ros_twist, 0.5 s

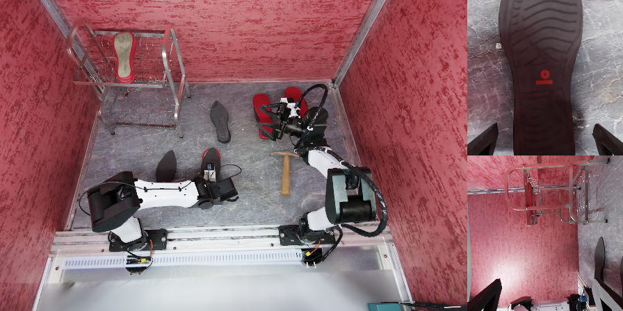R 358 -146 254, 41 91 -2, -4 0 -100, 94. L 168 46 28, 43 -1 -90, -5 -100 -1, 95. Camera -148 -24 955, 46 -2 -89, -4 -100 1

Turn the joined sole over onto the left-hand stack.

right_twist: {linear: {x: 0.000, y: 0.000, z: 0.001}, angular: {x: -0.01, y: 0.00, z: 0.01}}
right_gripper: {position: 0.095}
left_twist: {linear: {x: 0.001, y: -0.002, z: 0.000}, angular: {x: -0.01, y: -0.01, z: 0.00}}
left_gripper: {position: 0.095}
